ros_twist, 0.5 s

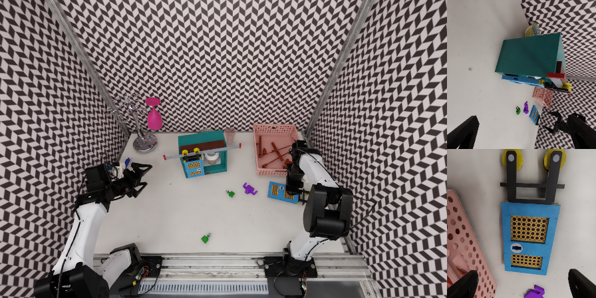R 316 -356 97, 9 -5 -99, -97 22 -10, 93. L 295 275 206, 71 -49 -50, 31 -42 85, 93. Camera -119 -55 878, 64 1 -77, 0 -100 -1

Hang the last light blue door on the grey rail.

right_twist: {linear: {x: 0.002, y: -0.032, z: -0.003}, angular: {x: 0.06, y: 0.05, z: -0.11}}
right_gripper: {position: 0.094}
left_twist: {linear: {x: 0.000, y: 0.000, z: 0.000}, angular: {x: 0.00, y: 0.00, z: 0.00}}
left_gripper: {position: 0.094}
